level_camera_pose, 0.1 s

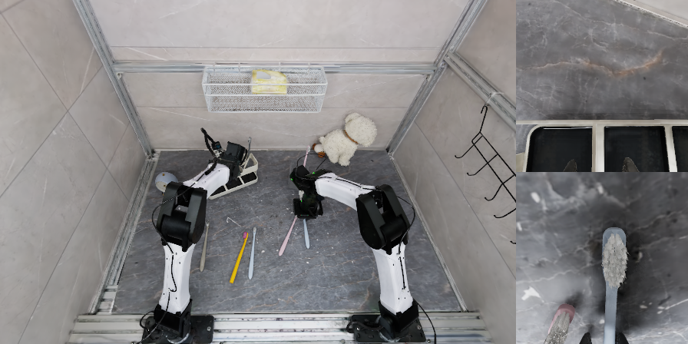R 189 868 495, -1 100 1, 100 1 1, 17. L -137 790 659, -29 75 60, 90 0 44, 26. Camera 885, 1 77 64, 100 -1 0
R547717374499600501600501501017 L466697415471575560590500544026

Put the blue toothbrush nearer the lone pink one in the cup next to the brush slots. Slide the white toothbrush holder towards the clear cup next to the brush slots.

R547719373500600501600500500016 L465698415471575560590499544026
